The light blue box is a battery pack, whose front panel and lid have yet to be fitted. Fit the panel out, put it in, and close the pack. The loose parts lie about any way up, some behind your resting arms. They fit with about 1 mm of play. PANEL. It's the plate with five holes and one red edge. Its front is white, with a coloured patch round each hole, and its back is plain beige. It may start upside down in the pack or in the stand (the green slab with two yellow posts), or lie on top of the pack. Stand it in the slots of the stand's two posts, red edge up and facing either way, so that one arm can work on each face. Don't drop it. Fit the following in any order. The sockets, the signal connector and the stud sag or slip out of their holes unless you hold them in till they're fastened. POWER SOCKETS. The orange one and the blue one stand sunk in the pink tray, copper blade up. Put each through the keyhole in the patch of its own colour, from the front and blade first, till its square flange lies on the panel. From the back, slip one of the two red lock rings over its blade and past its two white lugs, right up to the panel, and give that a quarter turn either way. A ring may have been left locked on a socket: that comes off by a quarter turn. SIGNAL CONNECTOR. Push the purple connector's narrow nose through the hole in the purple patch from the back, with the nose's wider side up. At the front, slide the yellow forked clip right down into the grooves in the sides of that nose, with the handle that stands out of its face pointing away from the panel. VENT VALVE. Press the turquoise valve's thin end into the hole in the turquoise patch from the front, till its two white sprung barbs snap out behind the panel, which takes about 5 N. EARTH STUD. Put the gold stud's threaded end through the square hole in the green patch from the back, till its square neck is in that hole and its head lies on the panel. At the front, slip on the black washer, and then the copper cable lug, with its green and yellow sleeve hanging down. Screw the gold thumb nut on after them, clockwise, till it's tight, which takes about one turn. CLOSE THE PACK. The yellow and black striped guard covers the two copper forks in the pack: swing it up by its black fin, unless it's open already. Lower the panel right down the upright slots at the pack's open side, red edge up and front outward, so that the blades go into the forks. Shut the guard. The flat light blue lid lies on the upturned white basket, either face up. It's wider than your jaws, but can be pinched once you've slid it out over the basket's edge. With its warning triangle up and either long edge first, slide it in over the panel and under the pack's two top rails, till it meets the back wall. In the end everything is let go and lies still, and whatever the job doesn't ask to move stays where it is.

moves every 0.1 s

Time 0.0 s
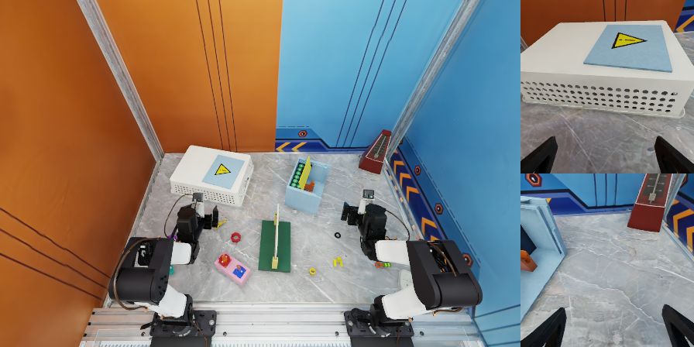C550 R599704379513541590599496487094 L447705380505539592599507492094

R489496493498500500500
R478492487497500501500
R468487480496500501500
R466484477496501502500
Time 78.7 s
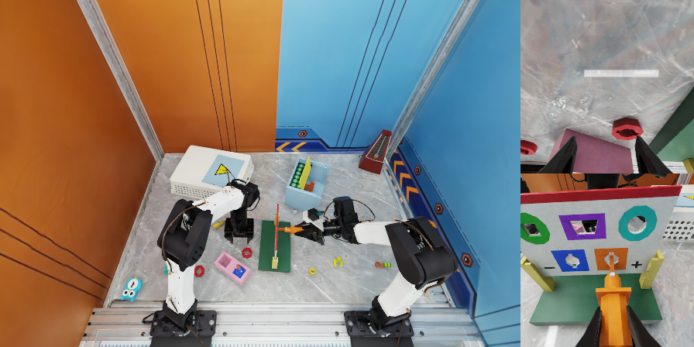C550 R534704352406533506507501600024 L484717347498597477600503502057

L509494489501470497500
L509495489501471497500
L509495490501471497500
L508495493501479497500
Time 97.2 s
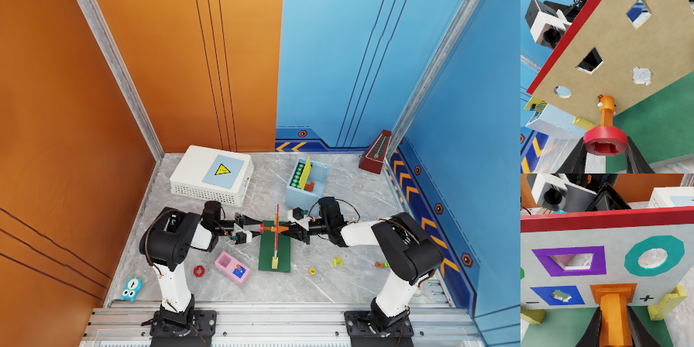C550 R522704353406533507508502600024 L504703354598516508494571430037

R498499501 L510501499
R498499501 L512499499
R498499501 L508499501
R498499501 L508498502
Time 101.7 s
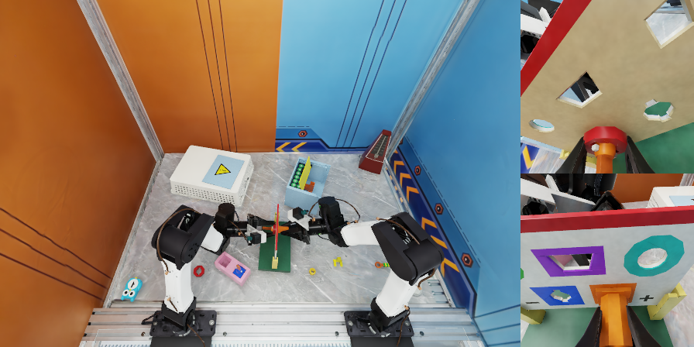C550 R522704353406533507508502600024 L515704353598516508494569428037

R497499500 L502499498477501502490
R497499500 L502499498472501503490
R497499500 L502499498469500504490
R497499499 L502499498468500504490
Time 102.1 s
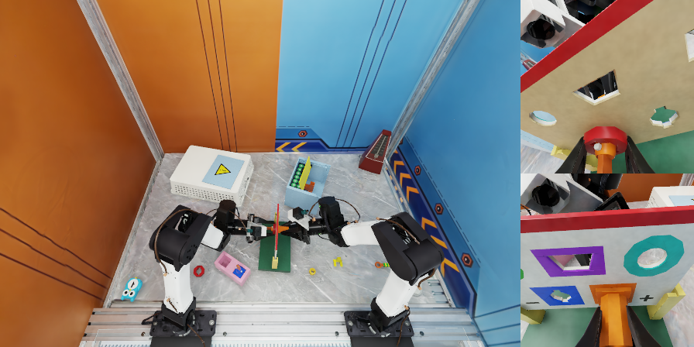C550 R522704353406533507508502600024 L515703353598519504493551414037

R497499499 L501500497467500504490
R497499499 L501499497467500504490
R497499500 L502499497467500504490
R497499500 L501499497468500504490
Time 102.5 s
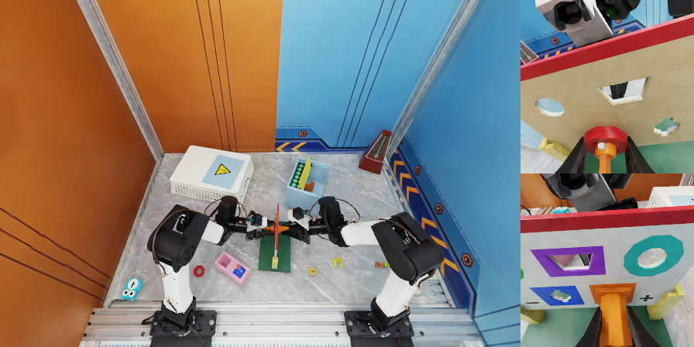C550 R522704353406533507508502600024 L515703353598522498492525403037

R497499500 L501499496468500504490
R497499499 L502499496468500504490
R497499499 L501499497468500504490
R497499499 L501499497469500503490
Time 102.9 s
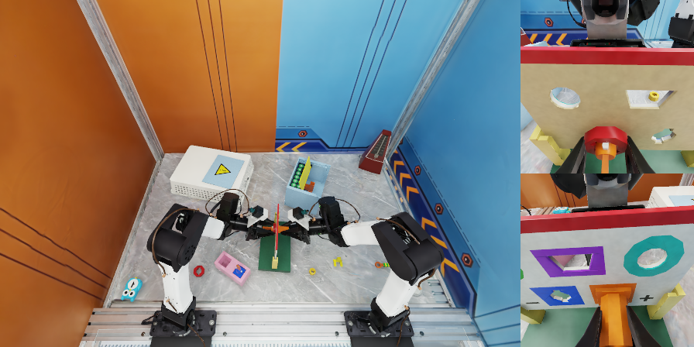C550 R522704353406533507508502600024 L515703353597523492493496400037

R497499500 L501499497469501503490
R497499500 L501499497469501502490
R497499500 L501499497469501502490
R497499500 L501499497469501503490
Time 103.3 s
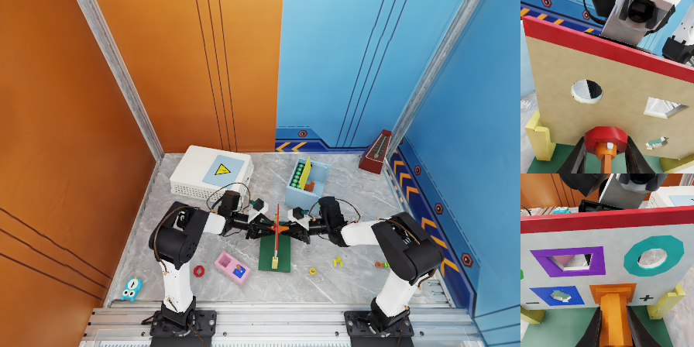C550 R522704353406533507508502600024 L515703353596522486493469405037

R497499500 L501499496469501503490
R497499499 L501499496469501503490
R497499500 L501498496469501503490
R497499499 L501498496472501502490
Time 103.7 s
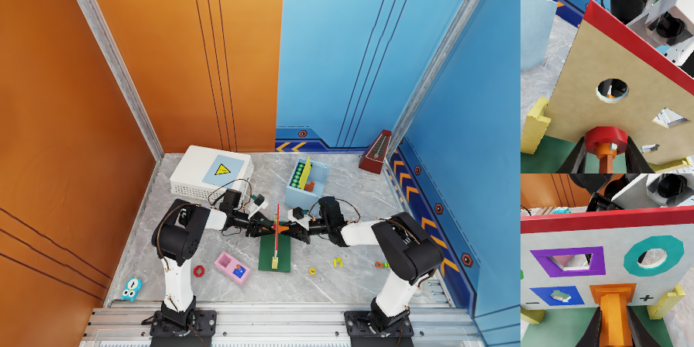C550 R522704353406533507508502600024 L515703353596520480495444417037

R497499500 L501498496474501502490
R497499499501499500514 L501498497482501501514
R497499500501499500514 L501498497488501501514
R497499500501499500512 L501498497493501500513
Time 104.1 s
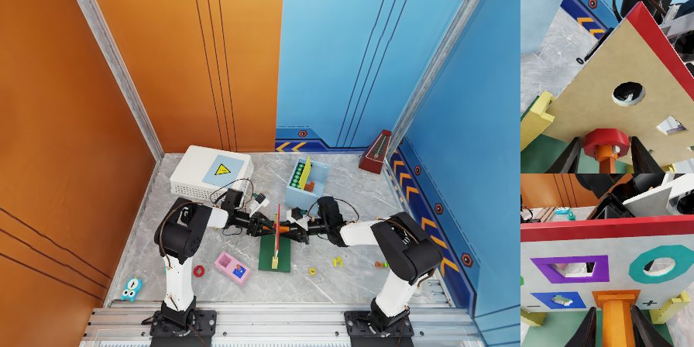C550 R521704352406533506507502600036 L516703353596518477496433426049

L498499497495501500500
R503500502 L498499497496501499500
R503501501 L498498497497501499500
R502501501 L498498497497501499500
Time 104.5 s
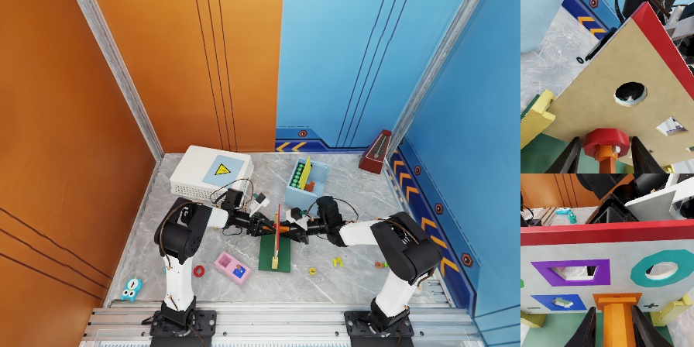C550 R520704352406533506506502600036 L516703353596519477496431428050

L498498497
R511499499 L490498498
R521498498 L481497500
R529497496 L475496501
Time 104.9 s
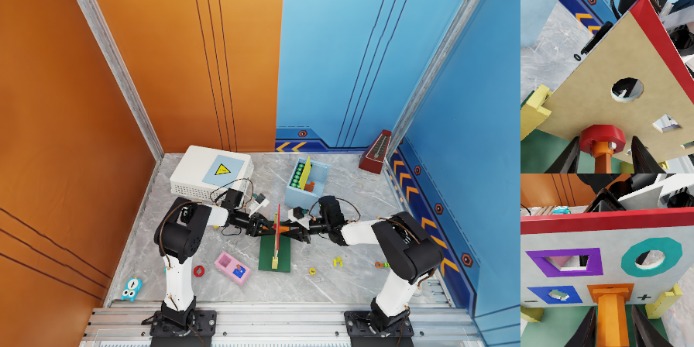C550 R522704353406533507508502600036 L516703352595518475495429430050

R530495492 L472497502
R521493488500497501500 L477500498
R511495488500496501500 L479501494
R504497488500496501500 L481500494
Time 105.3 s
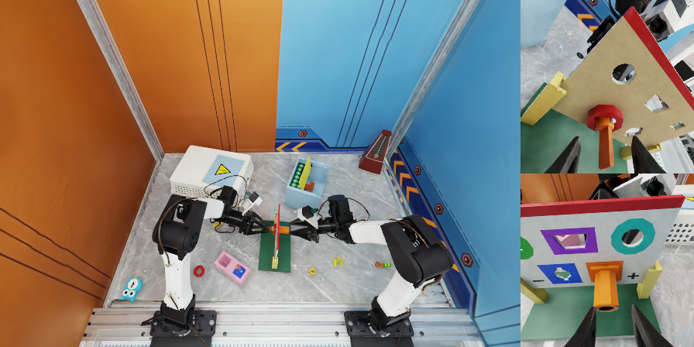C550 R530704354406534508509502600036 L509702354595519475495430429050

R502497489500497501500 L480498497
R502496491 L481497498
R501496491 L483497497
R501495492 L485497497
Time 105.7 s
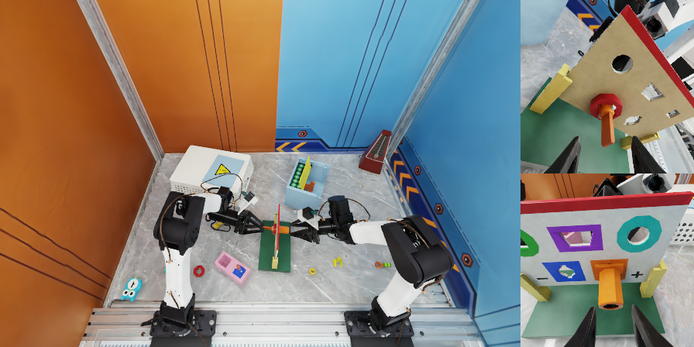C550 R530704353406534507508502600036 L505703354595519475495431428050

R501495494 L485496497
R501497496 L485496498
R501499498 L487496498
L490497498
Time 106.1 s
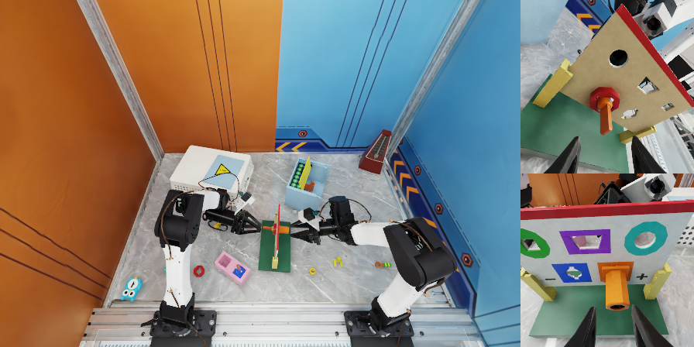C550 R530703351406533506506502600036 L502702354595518475494431428050

L493497498
L494497499
L495498500
L495498501
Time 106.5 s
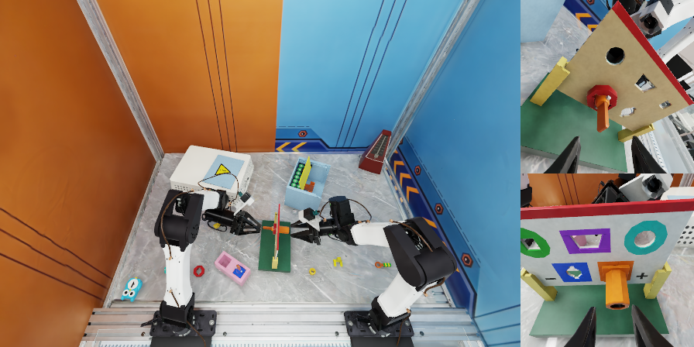C550 R531703351406533506507502600036 L502702353595518474494431428050

L495498501
L497498500
hold
hold
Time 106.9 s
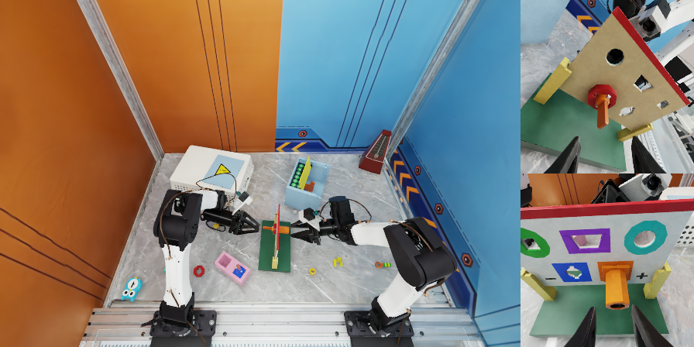C550 R531703351406533506507502600036 L501702354595517476494430428050

hold
hold
hold
L496500495503503503500
L491499491506506507500
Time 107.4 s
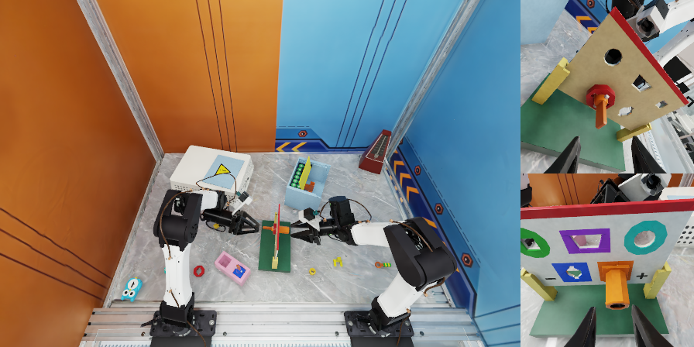C550 R531703351406533506507502600036 L501701353595517475494431428050

L485499486511510511500
L481500482515513516500
L478500478518515518500
L477496476520517519500
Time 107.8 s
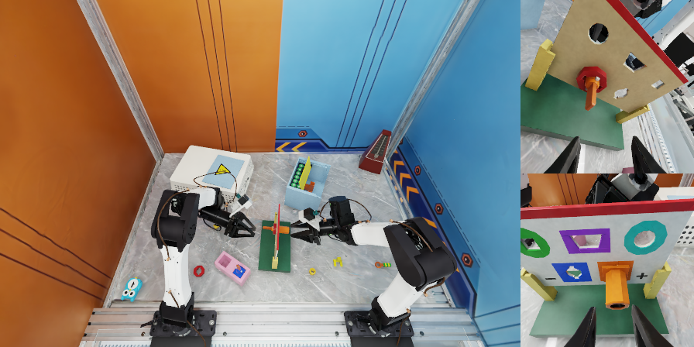C550 R531703351406533506507502600036 L497702350591528470494436423050

L476494476521517520474
L475496476520517520474
L475499476519517521487
L475501474518517521500
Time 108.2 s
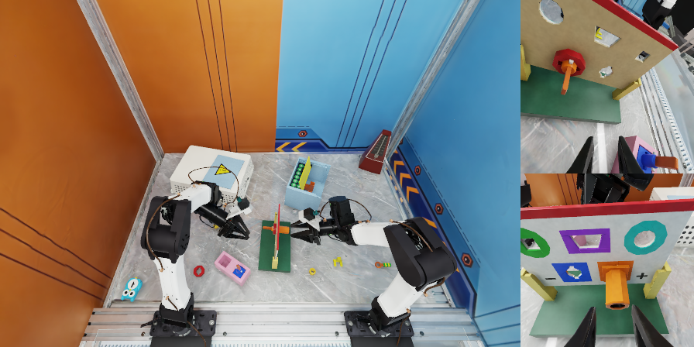C550 R531703351406533506507502600036 L491699344579550465490454412025

L476502474518517522500
L477501474518517522500
L479500475518517522500
L479500476518517522500
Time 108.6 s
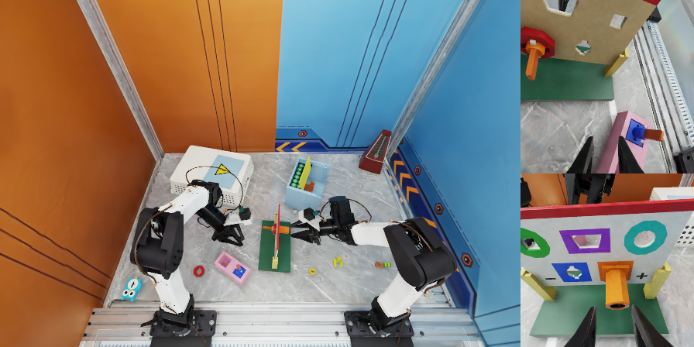C550 R531703351406533506507502600036 L486698337564568465483468407025

L479501478518516522500
L479501479518516522500
L480501480518515521500
L481500481519515521500
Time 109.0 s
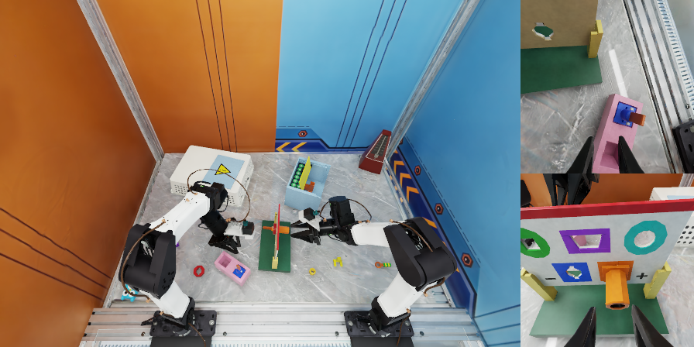C550 R531703351406533506507502600036 L483697331548582468474478406025

L482500483519515521500
L483500485520514521500
L485500488520513521500
L486500489521512521500
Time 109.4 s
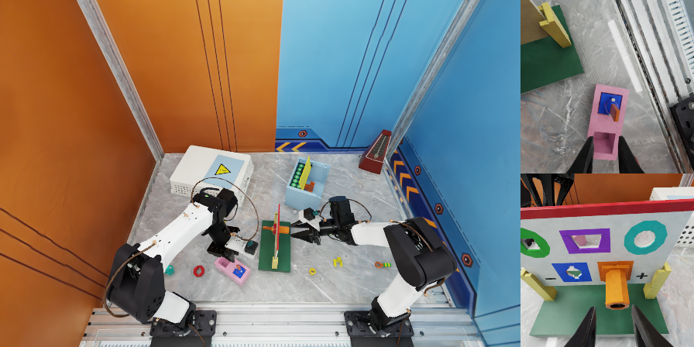C550 R531703351406533506507502600036 L481696323527594477457490410025

L491498492522511521500
L493498494521509520500
L494498501518504515500
L495499505514500512500
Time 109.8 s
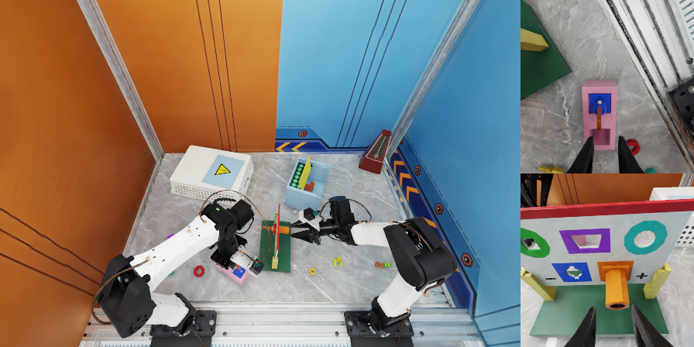C550 R531703351406533506507502600036 L482696318510599488445496416025

L497499508512498509500
L501498507511499507500
L504497507510499506500
L506497508510499505500
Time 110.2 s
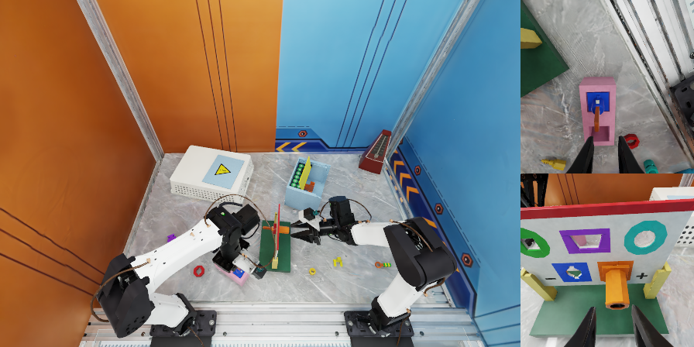C550 R531703351406533506507502600036 L482696317504600492444496417025

L507496509510499504500
L507495511510499503500
L505494512509498502500
L503495512508497501500
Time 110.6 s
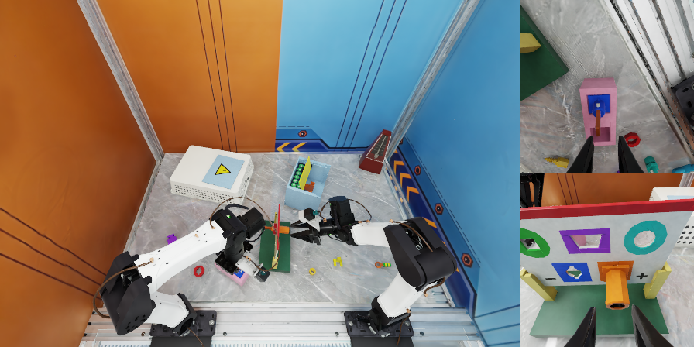C550 R531703351406533506507502600036 L484696316500600495443496418025

L502495512508497500500
L502495511508498500500
L502495511507498500500
L502495509506498500500
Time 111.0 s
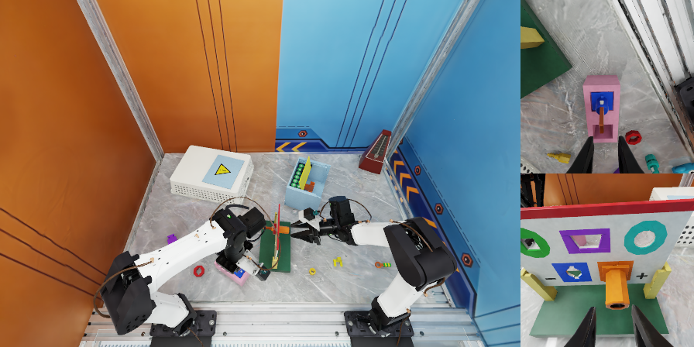C550 R531703351406533506507502600036 L484696317499600497444497417025

L502496507505499499500
L501497504503499499500
L501498501
hold
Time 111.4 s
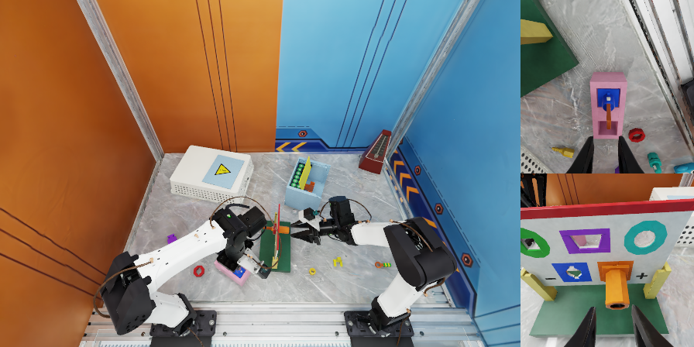C550 R531703351406533506507502600036 L484696319499600501445501417025

hold
hold
hold
hold
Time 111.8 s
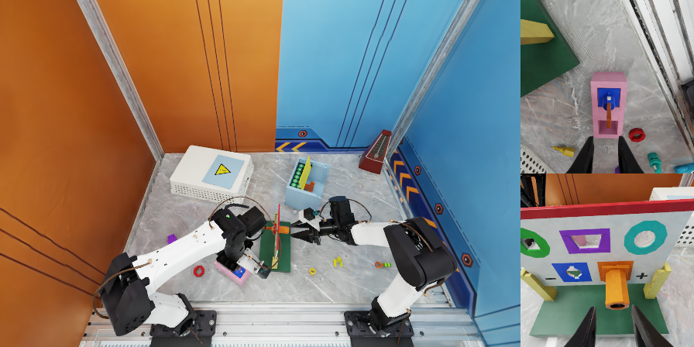C550 R531703351406533506507502600036 L484695319500600502445501417025

hold
R507489496504499500500 L501511499499501500500
R514478492508499501500 L501521498
R520467488512498502509 L500524496
R521465483513497503509 L499523496
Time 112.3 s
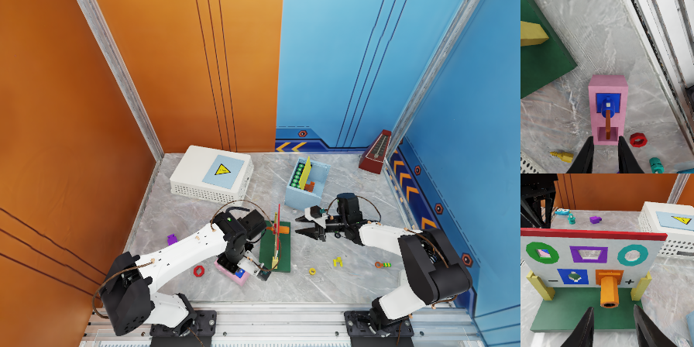C550 R535693352405530512509489599043 L484699318500600502444501417025

R519471478511495502505 L501518498499501501500
R516474476509495502500 L501516499
R514472476510494502500 L499516498
R511472477509495502500 L498516497
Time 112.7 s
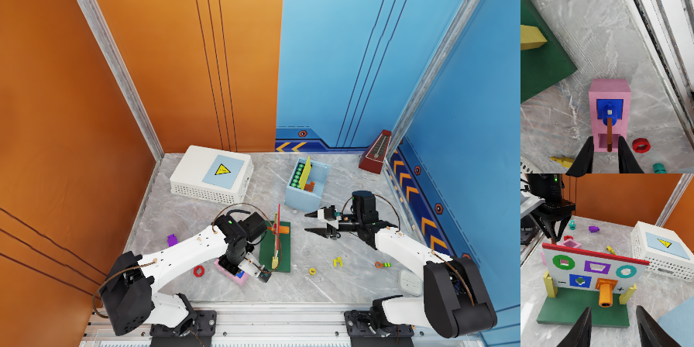C550 R541681348405526515508472596045 L485702319501600503444503417025

R508468480511495503500 L497515497498500502500
R505464482512495503500 L497514497498500502500
R503464486511495503500 L496513497497500503500
R499461488512495503500 L496512497497500503500
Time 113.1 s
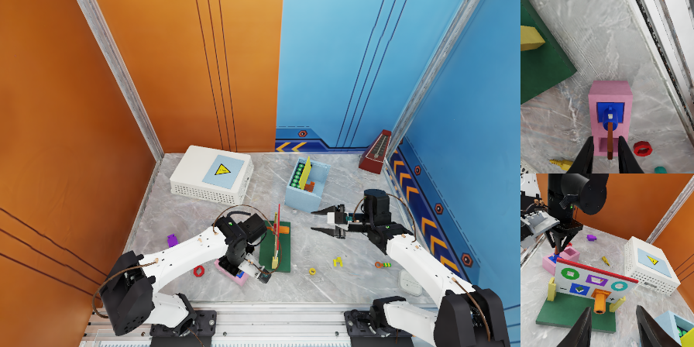C550 R543669344404522517506458590045 L485703319502600503444503417025

R496460489513495503500 L496511497497500503500
R495464489512495503500 L496511496497500503500
R492462491513496503500 L495510496497500503500
R487461491513496503500 L495510496497500503500
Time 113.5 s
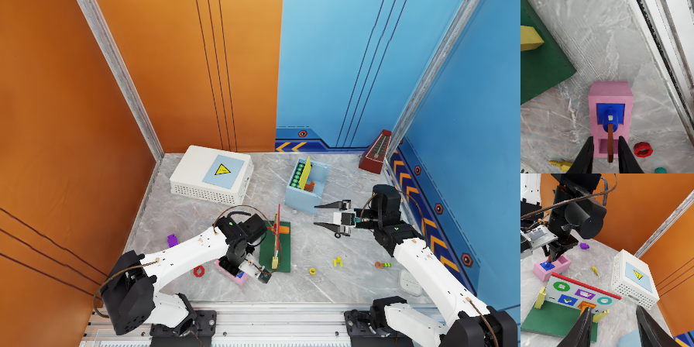C550 R542657341403517518505444583045 L485704318501600502444502417025

R485462493513496503500 L496509497497500503500
R483460496513498503500 L498505498
R483461500513499503500 L499502499
R487473502509500502500 L500500499500500500475
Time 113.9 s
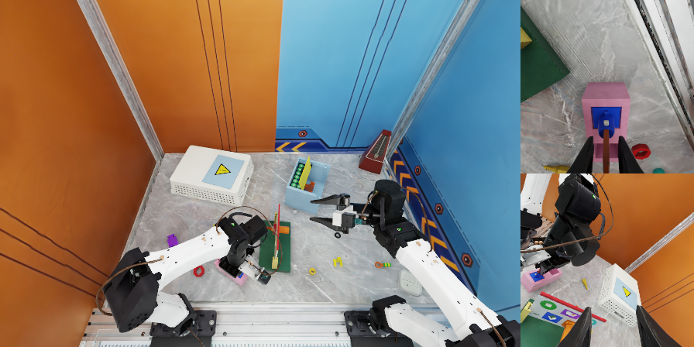C550 R538647339402512515503433575045 L484706318499600501444500417025

R493485504505501502500 L500500499500500499475
R497495505 L500500499500500499492
R497498504
R497500503
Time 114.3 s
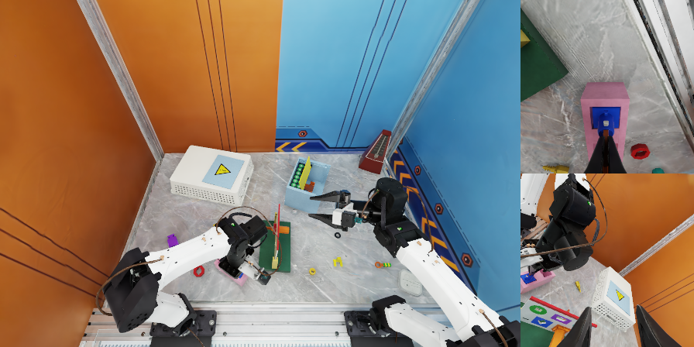C550 R537643339402510516505429571045 L484706318499600500444500417005

R498501502
R498501502
R499502502
R499502502
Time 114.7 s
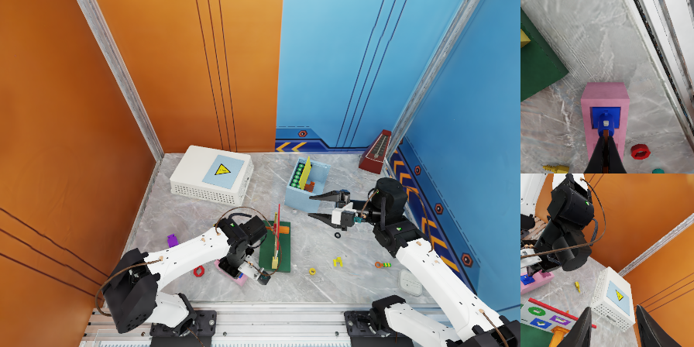C550 R536642339402509517505430571045 L484706318499600501444500417005

R499502501
L500486499
L500473499
L502459500
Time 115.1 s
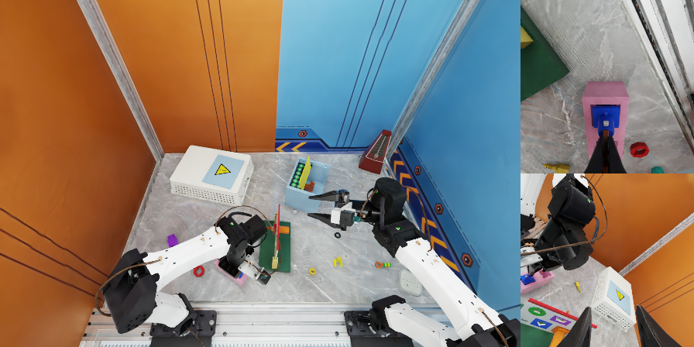C550 R536642340402509517505430571045 L485703318499600501444500417005

L501448500
L501448500501501497496
L501451501500501494496
L505458504501502488496
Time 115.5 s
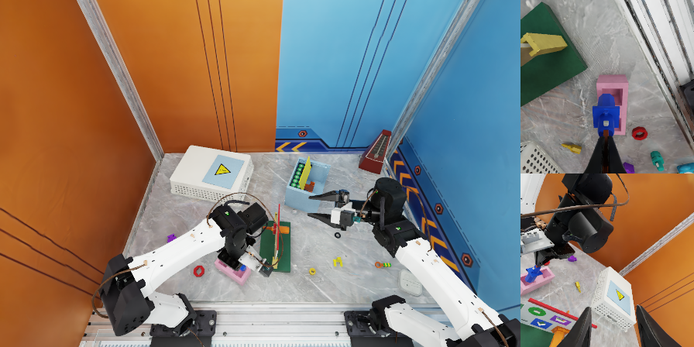C550 R536642340402509517505430571045 L487689319505600502444505418005

L508463507501502482496
L513465510502503477496
L518464512503504474496
L523462514504505472496
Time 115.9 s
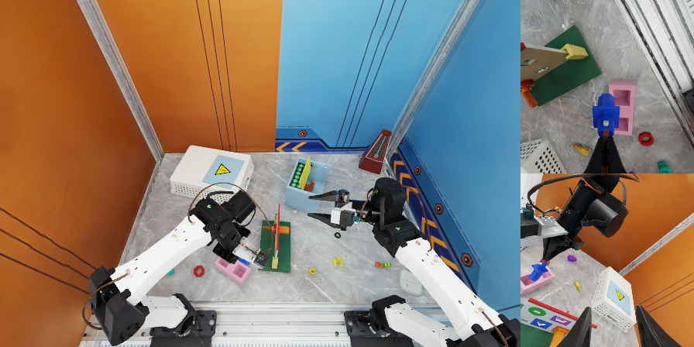C550 R536642340402509517505430571045 L488681321524597502446515417005

L526461516506505470496
L528459517507505469496
L528458518507505468495
L529456518508505468496
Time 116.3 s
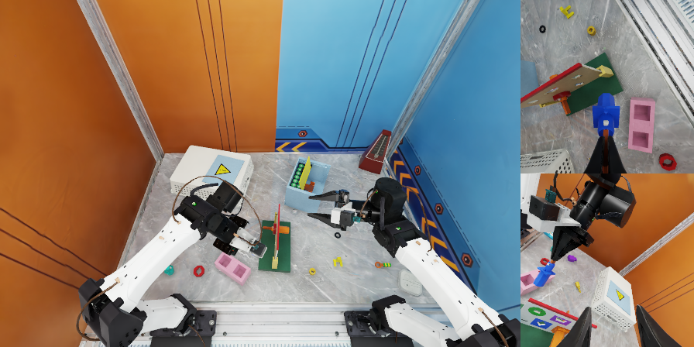C550 R536642340402509517505430571045 L494673325548587503451530418005

L529455518508505467496
L529454518509506467495
L528454517508506467496
L527456517508505467495
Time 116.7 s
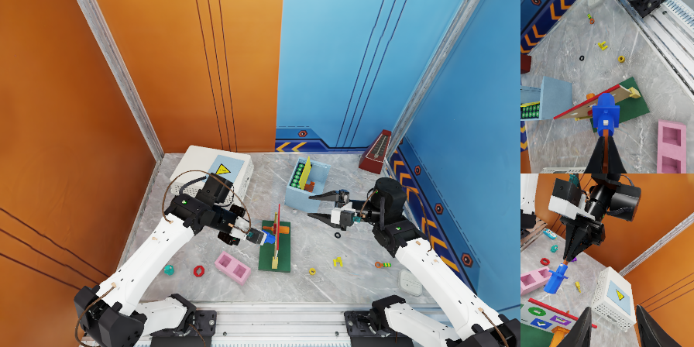C550 R536642340402509517505430571045 L499665330568573506459544420005

L526456516508505467495
L525454516508504467495
L524452516508504468495
L518458513507503474496
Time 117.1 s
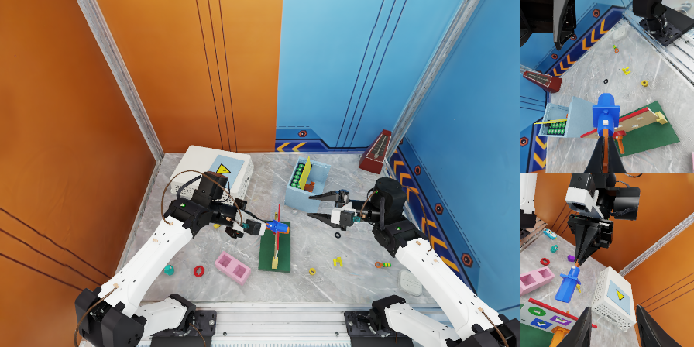C550 R536642340402509517505430571045 L506657334587549506473558423005

L516460512507503477496
L513462511506502479495
L511464510506502480495
L509466509506501482496
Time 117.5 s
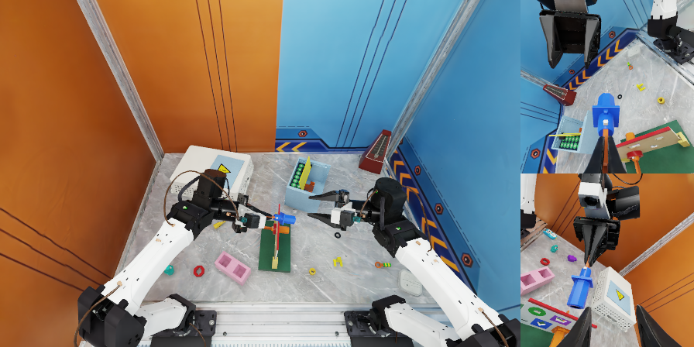C550 R536642340402509517505430571045 L510652336594534505481562424005

L506470507506501486496
L505471507506501488496
L504473507506501488495
L504475507506500488495
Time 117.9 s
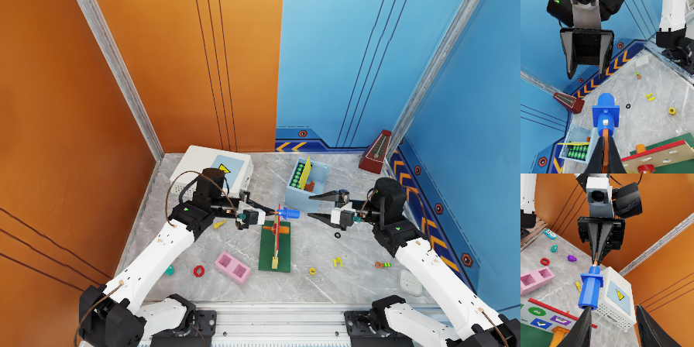C550 R536642340402509517505430571045 L512648337597525504487565425005

L504477507505500489496
L504475507506500489496
L503476506506500491496
L502480505505500493496
